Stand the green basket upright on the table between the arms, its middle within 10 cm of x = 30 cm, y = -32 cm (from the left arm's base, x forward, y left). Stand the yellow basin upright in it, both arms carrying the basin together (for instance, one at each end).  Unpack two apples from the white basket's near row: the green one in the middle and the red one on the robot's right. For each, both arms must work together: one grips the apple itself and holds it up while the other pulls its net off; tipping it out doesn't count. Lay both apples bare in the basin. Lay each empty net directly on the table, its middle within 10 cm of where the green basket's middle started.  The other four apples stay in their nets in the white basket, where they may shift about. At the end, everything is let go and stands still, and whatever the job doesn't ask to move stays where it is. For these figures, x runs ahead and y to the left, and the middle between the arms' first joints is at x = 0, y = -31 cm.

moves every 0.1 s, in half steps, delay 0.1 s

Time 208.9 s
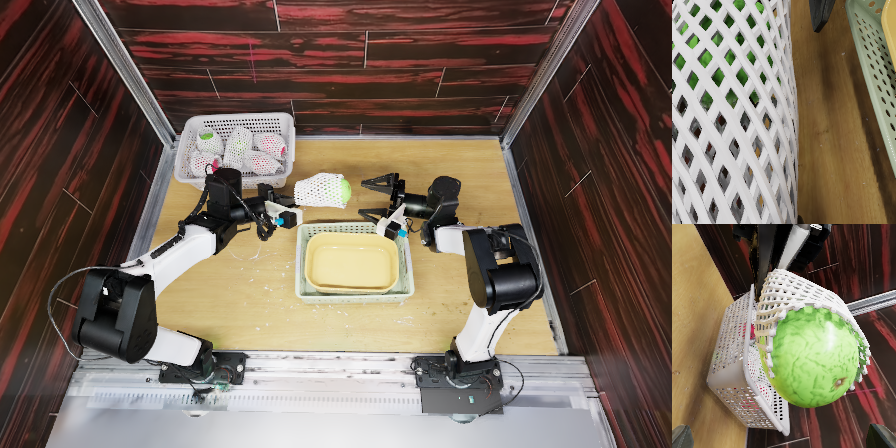C561 R510677367402500519506406533081 L475680365583537542497578438003

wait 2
R498482501493500494500
R496466502485500487500
R486458502484500485500
R475458498486500484500
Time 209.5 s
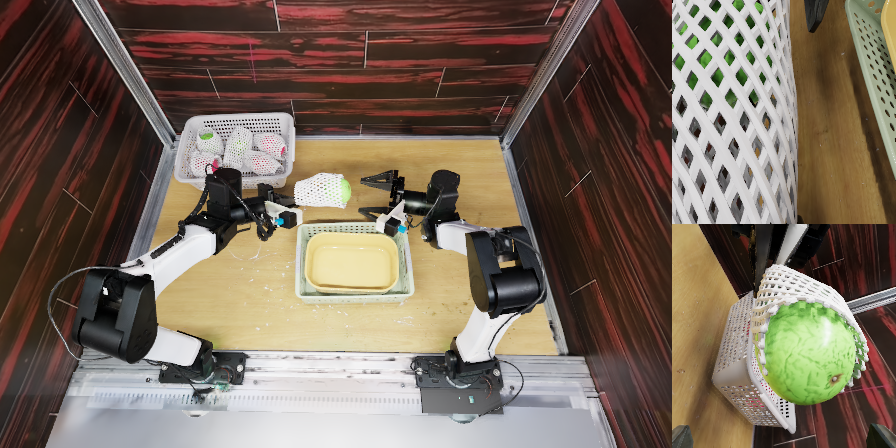C561 R510674368402503519504407536081 L475680365583537542497578438003

R462490500486502489500
R449516499485502491500
R450520501491502495500
R455512507
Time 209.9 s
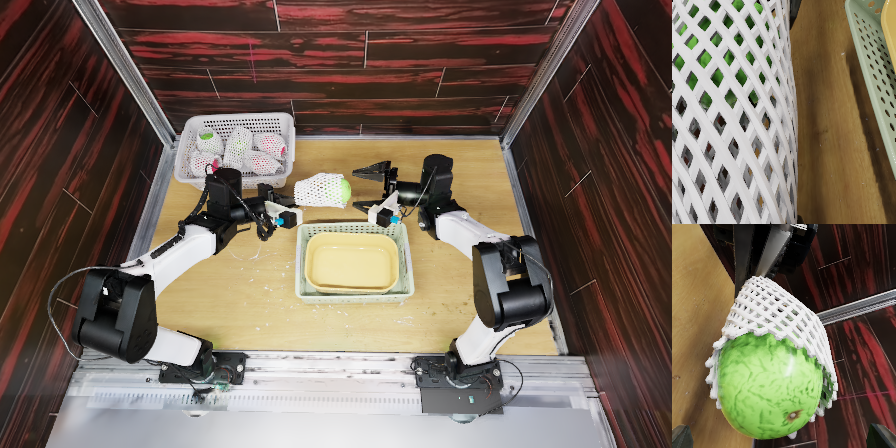C561 R504670369402509518499409540081 L475680365583537542497578438003

R464510512
R476504509
R477500508
R479498507
